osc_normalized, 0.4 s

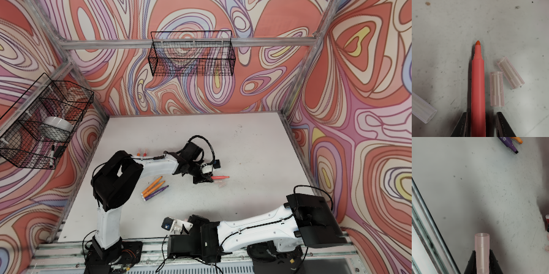R 75 13 81, 53 29 -80, 83 -39 40, 14. L 290 -75 18, -1 -66 -75, -100 -2 3, 27. Camera -86 -45 792, 63 -2 -78, -4 -100 -1

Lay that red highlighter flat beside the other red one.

[0.000, 0.000, 0.000, 0.000, 0.000, 0.000, 1.00, 0.003, 0.001, -0.005, 0.000, 0.000, 0.000, 0.42]
